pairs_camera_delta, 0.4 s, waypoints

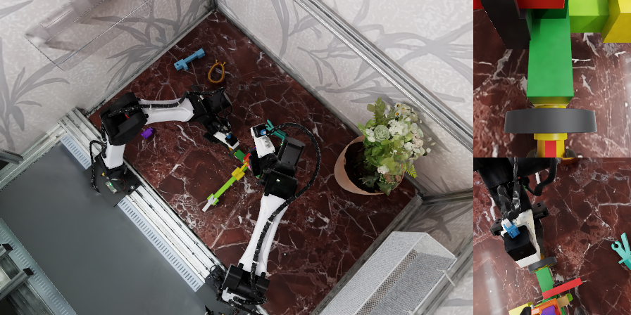R 58 -26 969, -36 -43 83, 91 -36 21, 26. L -29 -45 1165, 50 64 59, -70 69 -16, 17. Camera 1166, 0 -21 -98

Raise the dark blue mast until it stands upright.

R: position x=-12 y=+5 z=-20 rotation rx=+4.9 ry=+3.6 rz=-5.3 grip=+1 | L: position x=+0 y=+0 z=+0 grip=-17
